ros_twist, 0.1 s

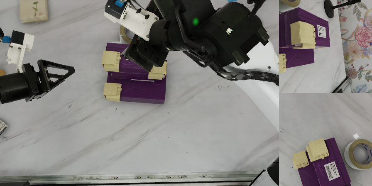R 321 6 319, 39 54 -75, 89 -44 15, 80. L 274 170 239, 40 -83 -39, -15 -48 87, 80. Camera -1 5 851, 35 -1 -94, -2 -100 0

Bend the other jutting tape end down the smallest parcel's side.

right_twist: {linear: {x: 0.004, y: 0.001, z: -0.004}, angular: {x: 0.00, y: 0.00, z: 0.00}}
right_gripper: {position: 0.080}
left_twist: {linear: {x: 0.000, y: 0.000, z: 0.000}, angular: {x: 0.00, y: 0.00, z: 0.00}}
left_gripper: {position: 0.080}
